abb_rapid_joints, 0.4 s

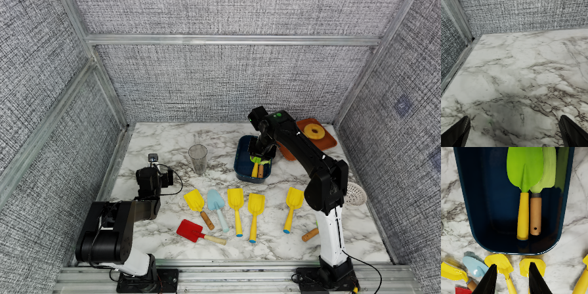R joints 27 126 126 -79 -1 42, 411 -94 154, 14 9 -99, -25 -96 -13, 33. L joints 0 88 25 39 -9 3, 394 325 95, 90 14 -42, 11 -99 -11, 91. Camera -124 66 883, 63 -1 -78, -1 -100 1
T_ROB_R: MoveAbsJ [26.7,126.0,125.7,-79.4,-1.3,42.1], vmax, fine, tool0;
T_ROB_R: g_MoveTo 32.5;
T_ROB_L: MoveAbsJ [0.0,88.4,25.3,38.6,-8.9,3.0], vmax, fine, tool0;
T_ROB_L: g_MoveTo 91.4;

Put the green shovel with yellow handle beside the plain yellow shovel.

T_ROB_R: MoveAbsJ [26.4,126.3,126.1,-81.6,-0.2,41.0], vmax, fine, tool0;
